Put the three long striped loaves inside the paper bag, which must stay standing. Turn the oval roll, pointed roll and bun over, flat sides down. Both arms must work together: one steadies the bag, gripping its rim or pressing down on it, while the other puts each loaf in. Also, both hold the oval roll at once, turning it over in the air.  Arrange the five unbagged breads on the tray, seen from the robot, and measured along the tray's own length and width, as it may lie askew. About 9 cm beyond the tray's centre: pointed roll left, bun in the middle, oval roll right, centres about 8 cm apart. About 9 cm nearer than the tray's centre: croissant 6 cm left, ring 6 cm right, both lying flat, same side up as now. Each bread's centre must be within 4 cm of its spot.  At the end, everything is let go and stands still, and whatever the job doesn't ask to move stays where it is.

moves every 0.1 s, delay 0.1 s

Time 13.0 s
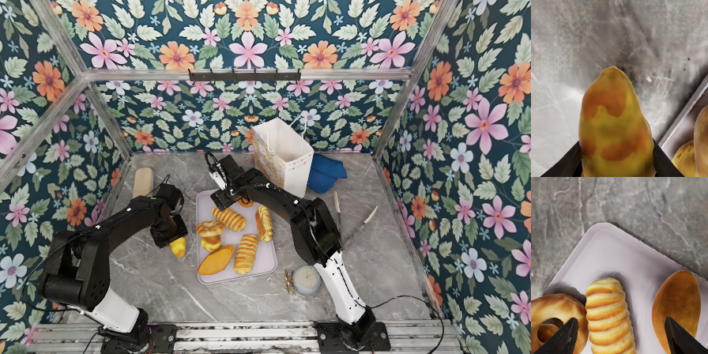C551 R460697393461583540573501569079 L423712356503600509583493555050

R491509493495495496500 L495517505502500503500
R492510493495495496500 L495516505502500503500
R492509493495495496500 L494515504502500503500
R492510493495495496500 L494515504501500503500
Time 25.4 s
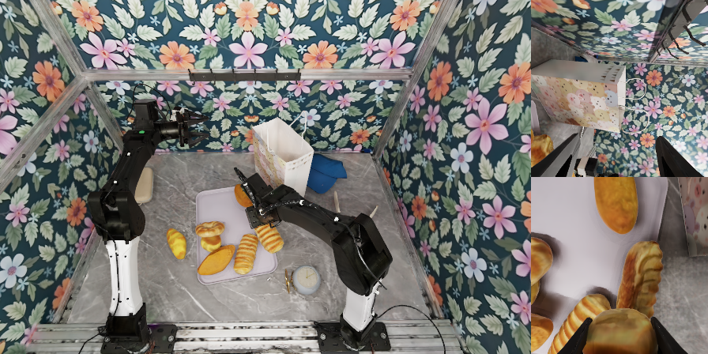C551 R494696372483591539594503535052 L452646428594516531514401508070

R545490489501519500500
R535490493502515500500
R536490495502515500500
R540493495501516500500
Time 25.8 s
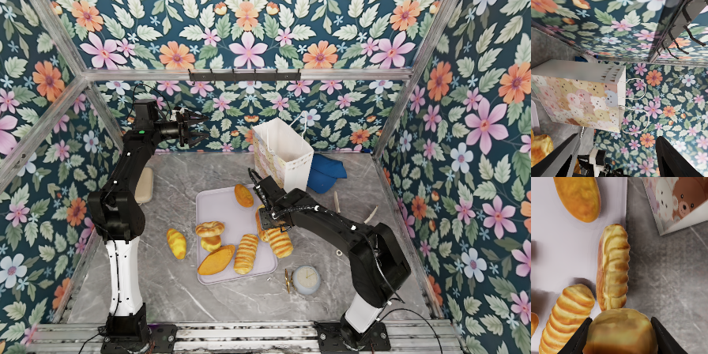C551 R506694369489591541598503521052 L452646428594516531514401508070

R548496494500519499500
R551497497500520499500
R550499501501520499500
R550502503500519499500
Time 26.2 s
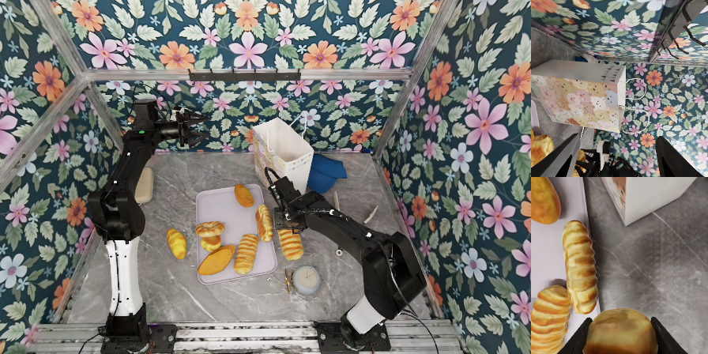C551 R519695368495591541600503504052 L452646428594516531514401508070

R549505507500519499500
R546506511500518499500
R545508513501517499500
R531505510502512499500
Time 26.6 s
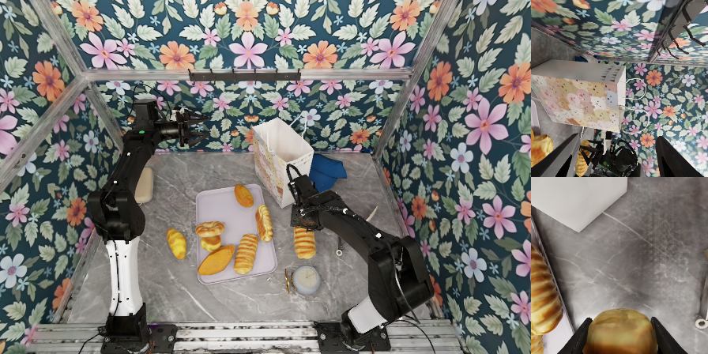C551 R535697370504592539599503484052 L452646428594516531514401508070

R527513510502510499500
R526521511501509499500
R526525512501509498500
R523531511500507498500
